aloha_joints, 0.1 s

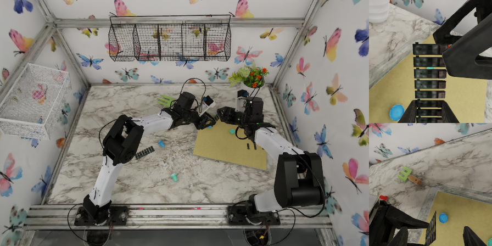R joints 4 84 49 0 -22 17, 404 -215 168, 74 43 -52, 18 -87 -46, 64. L joints -40 132 98 1 36 3, 395 -159 113, 14 -87 -46, -92 -28 26, 31. Camera -142 -29 878, 57 0 -82, 0 -100 0
[-0.703, 2.312, 1.707, 0.009, 0.620, 0.059, 0.33, 0.066, 1.463, 0.854, -0.006, -0.391, 0.295, 0.68]

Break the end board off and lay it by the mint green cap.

[-0.703, 2.313, 1.707, 0.003, 0.618, 0.061, 0.22, 0.062, 1.469, 0.863, -0.013, -0.399, 0.375, 0.28]
